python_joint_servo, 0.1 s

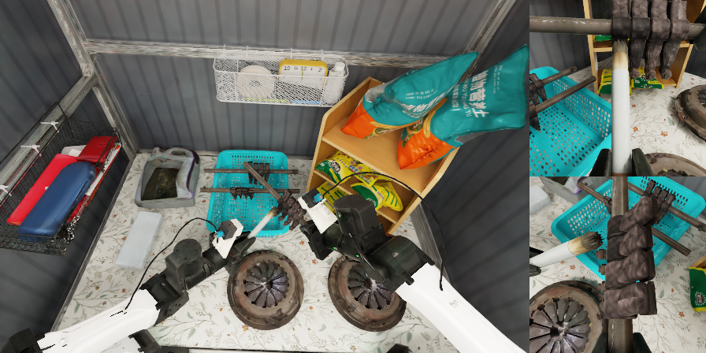R joints 36 70 67 -38 -4 -5, 281 -81 265, 55 52 -65, 68 -73 1, 16. L joints -37 60 23 27 9 3, 269 66 210, 67 -72 -18, -73 -69 1, 14. Camera -47 17 871, 62 2 -78, 6 -100 2
right.servo_j([0.628, 1.216, 1.172, -0.658, -0.071, -0.089])
right.gripper.move(0.016)
left.servo_j([-0.643, 1.055, 0.403, 0.472, 0.161, 0.046])
left.gripper.move(0.014)

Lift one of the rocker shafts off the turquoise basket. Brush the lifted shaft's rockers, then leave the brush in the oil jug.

right.gripper.move(0.000)
left.servo_j([-0.648, 1.099, 0.433, 0.469, 0.162, 0.047])
left.gripper.move(0.000)
